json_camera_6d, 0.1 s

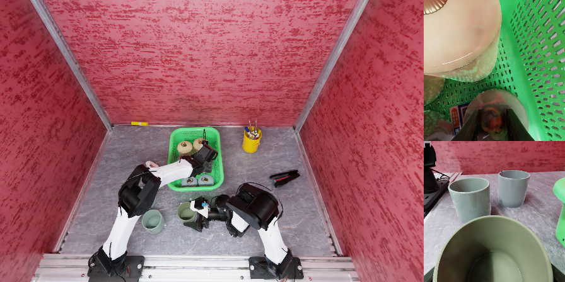R -101 317 862, -97 7 22, 9 -77 63, 82. L -41 114 1037, 10 1 100, 98 15 -10, 29. Camera 923, 1 -62 -78
{"right": {"position": [-0.101, 0.317, 0.862], "rotation": [-0.211, -0.633, -0.745, 0.090, -0.772, 0.630], "gripper": 0.082}, "left": {"position": [-0.041, 0.114, 1.037], "rotation": [0.146, -0.989, -0.008, 0.984, 0.146, -0.098], "gripper": 0.029}}

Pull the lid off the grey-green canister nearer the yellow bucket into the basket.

{"right": {"position": [-0.101, 0.317, 0.862], "rotation": [-0.210, -0.633, -0.745, 0.090, -0.772, 0.630], "gripper": 0.089}, "left": {"position": [-0.041, 0.114, 1.037], "rotation": [0.146, -0.989, -0.008, 0.984, 0.146, -0.098], "gripper": 0.042}}
